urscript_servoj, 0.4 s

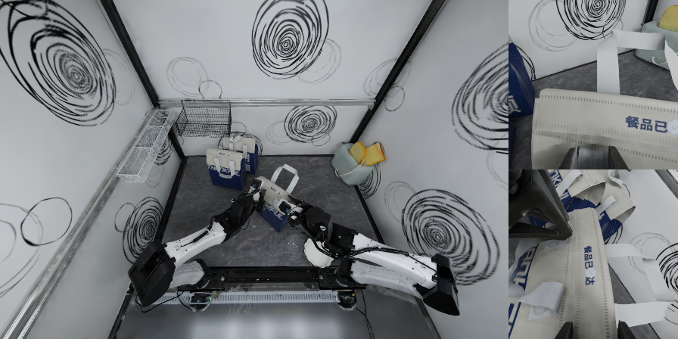R joints 57 55 38 -1 30 -33, 249 -68 262, 86 43 -29, 50 -56 65, 33. L joints -46 71 39 17 -14 -6, 310 40 243, 82 -51 -26, -52 -85 4, 23. Camera -104 83 901, 64 -1 -77, -1 -100 0
servoj([0.9974, 0.9666, 0.6661, -0.0227, 0.5159, -0.5713]) # right
rq_move(163) # right
servoj([-0.7954, 1.2456, 0.6888, 0.2906, -0.2431, -0.1078]) # left
rq_move(192) # left

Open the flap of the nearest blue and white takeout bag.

servoj([0.8339, 0.9424, 0.7618, -0.1910, 0.1638, -0.0764]) # right
rq_move(201) # right
servoj([-0.8059, 1.2487, 0.6903, 0.2461, -0.2333, -0.1179]) # left
rq_move(221) # left
